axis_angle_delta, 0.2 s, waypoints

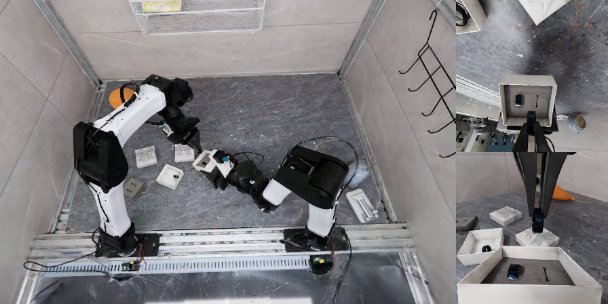R 248 34 79, 57 79 -22, 81 -58 0, 69. L 283 72 140, -32 -41 -86, 83 -56 -4, 8. Camera -122 -36 829, 49 1 -87, -3 -100 -2

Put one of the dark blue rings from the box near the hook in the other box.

right position: 0.0 -0.1 0.0; rotation: 0.19 0.98 0.02 0.3; gripper: 6.4
left position: -2.9 7.0 0.2; rotation: 0.82 -0.54 0.18 14.9; gripper: 0.0
